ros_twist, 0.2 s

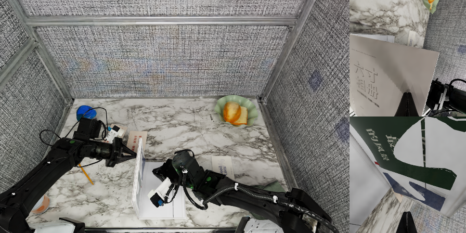R 206 20 167, 39 77 -51, 23 45 86, 0. L 251 103 207, 12 -85 -52, 12 -51 85, 0. Camera -124 -53 888, 64 0 -77, 0 -100 0

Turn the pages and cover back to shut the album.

right_twist: {linear: {x: -0.005, y: -0.063, z: -0.037}, angular: {x: 0.05, y: -0.01, z: 0.00}}
right_gripper: {position: 0.000}
left_twist: {linear: {x: 0.003, y: -0.081, z: -0.020}, angular: {x: 0.00, y: 0.00, z: 0.00}}
left_gripper: {position: 0.000}
